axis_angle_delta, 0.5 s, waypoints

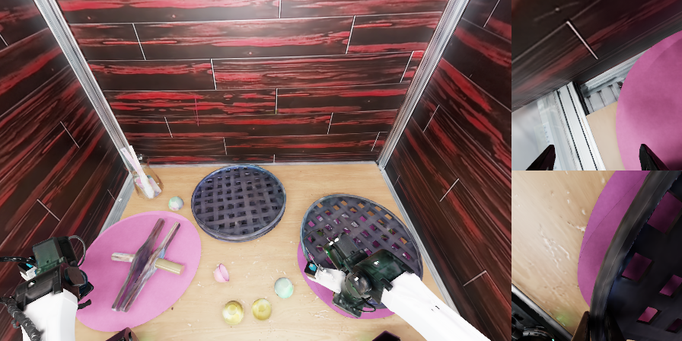R 146 -238 99, 16 -2 -99, 86 -48 15, 14. L 98 481 160, 0 65 -76, 87 -37 -31, 70. Camera -75 -27 796, 70 3 -71, 2 -100 -3

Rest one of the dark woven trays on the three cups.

right position: -0.2 -1.0 -3.4; rotation: -0.84 0.44 -0.33 4.1; gripper: 0.0
left position: 0.1 0.0 0.0; gripper: 7.0
